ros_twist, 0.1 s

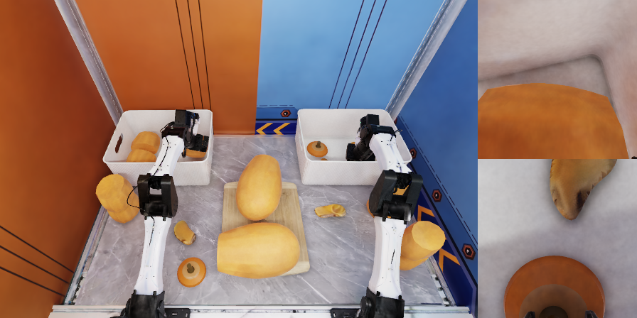R 559 -407 51, 31 -8 -95, -27 -96 0, 34. L 655 250 64, 61 -13 -78, -23 -97 -2, 93. Camera -129 57 873, 65 1 -76, 0 -100 -1

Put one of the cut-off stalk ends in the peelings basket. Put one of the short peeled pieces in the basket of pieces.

right_twist: {linear: {x: 0.000, y: 0.000, z: 0.000}, angular: {x: 0.00, y: 0.00, z: 0.00}}
right_gripper: {position: 0.034}
left_twist: {linear: {x: 0.000, y: 0.000, z: 0.000}, angular: {x: 0.00, y: 0.00, z: 0.00}}
left_gripper: {position: 0.093}
